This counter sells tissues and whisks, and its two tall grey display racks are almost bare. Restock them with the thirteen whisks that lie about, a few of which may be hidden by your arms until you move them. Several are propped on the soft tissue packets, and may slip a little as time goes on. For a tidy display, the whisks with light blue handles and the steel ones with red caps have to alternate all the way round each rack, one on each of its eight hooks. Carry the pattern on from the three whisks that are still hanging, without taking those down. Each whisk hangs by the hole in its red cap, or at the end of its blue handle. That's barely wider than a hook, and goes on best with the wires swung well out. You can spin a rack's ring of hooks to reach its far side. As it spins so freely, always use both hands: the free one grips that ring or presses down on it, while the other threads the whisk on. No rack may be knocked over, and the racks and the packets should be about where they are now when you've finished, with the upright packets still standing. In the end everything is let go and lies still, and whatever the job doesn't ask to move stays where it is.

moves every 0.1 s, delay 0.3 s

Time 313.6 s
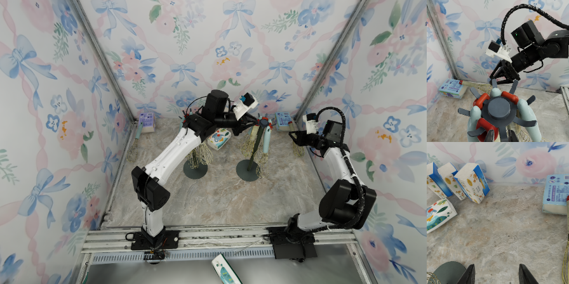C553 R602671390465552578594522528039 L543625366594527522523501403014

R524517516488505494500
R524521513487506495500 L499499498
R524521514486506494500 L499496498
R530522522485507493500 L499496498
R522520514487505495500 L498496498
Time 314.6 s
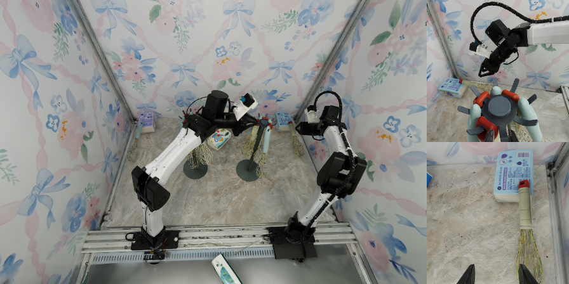C553 R622683409489575566599510505039 L543626366594527522523501403014

R513534509486503498500 L505502495
R517535519486503497500 L506503494
R512531513488502498500 L505503495499502501500
R507535508489502500500 L505504496
R503535503490501501500 L505504495
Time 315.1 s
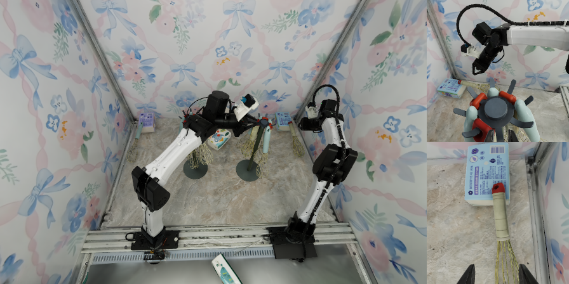C553 R631689420500582558600502497039 L544625365594527521522501402014

R503531508493500501500 L505504494499503501500
R502531508495500501500 L506504494499503501500
R500528504494500502500 L505504494499503501500
R499524503495499502500 L505503494499503501506
R499519505497499502500 L505503494499503501506
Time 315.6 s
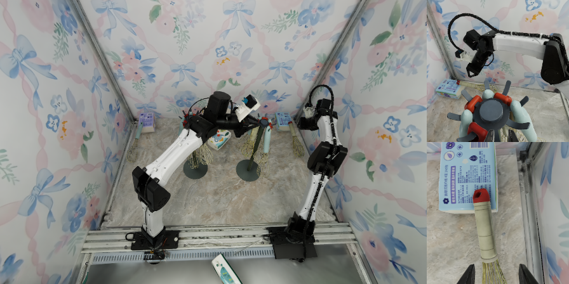C553 R635698426504585553600499495039 L545625364594527521522501402014

R498519502496499502500 L505503494499503501500
R498518502497499502500 L505502494
R498518503497499502500 L505502494
R498519503497499502500 L505502494499503501500
R498518504497499502500 L505502494
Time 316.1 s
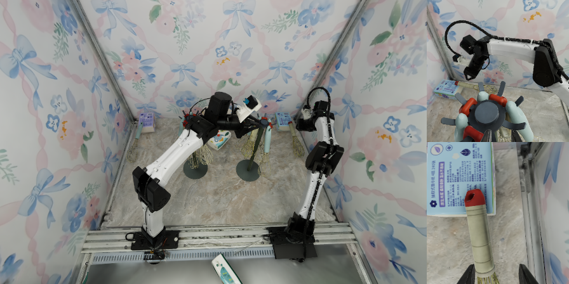C553 R637704429504586551600498494039 L546625363594527520521501402019

R497516501497499502500 L504502495
R497513500497499502500 L504502496
R496511498497499502500 L503502496
R496511498497499502500 L503502496
R496511498497499502500 L503502497
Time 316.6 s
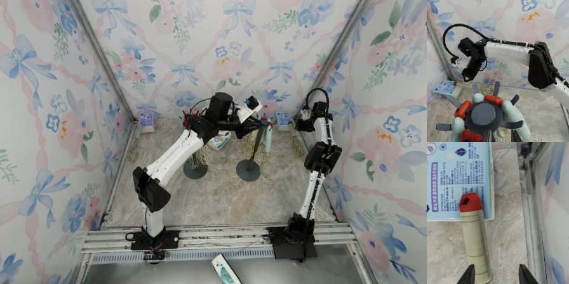C553 R637707431504586551600498494039 L546625362594527519520501402019

R496510498497499502500 L503504498
R496510498497499502500 L503505499
R497508497497499502500 L503507501
R497505497 L503507502
R498500498 L502506502
